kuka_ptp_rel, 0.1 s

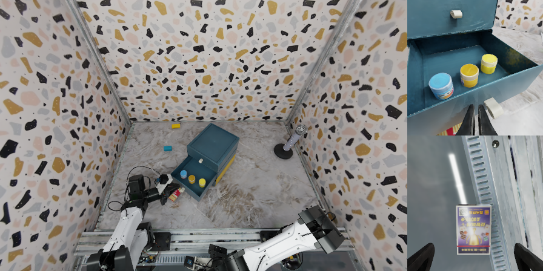R joints 111 96 66 -44 10 34, -100 39 78, 8 31 -95, 97 -24 1, 91. L joints 8 50 12 -6 66 38, 205 179 122, 43 -86 -26, -89 -46 6, 7. Camera -121 67 885, 64 -2 -77, -1 -100 1

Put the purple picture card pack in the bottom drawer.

R: GRIP(91.8)
L: PTP_REL {A1 -1.90, A2 2.56, A3 0.07, A4 4.36, A5 -1.35, A6 -1.97}
L: GRIP(6.4)
